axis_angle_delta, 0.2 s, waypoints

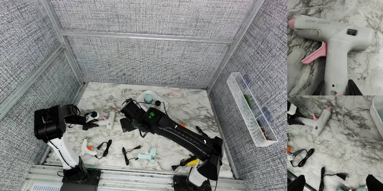R 235 42 251, 45 34 -82, 48 -87 -10, 85. L 326 311 31, 23 -72 -66, -96 -27 -5, 33. Camera -111 -30 879, 65 2 -76, 6 -100 2

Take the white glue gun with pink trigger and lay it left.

right gripper: 8.6
left position: -1.3 0.1 -0.8; rotation: 0.38 0.91 -0.14 4.0; gripper: 0.0
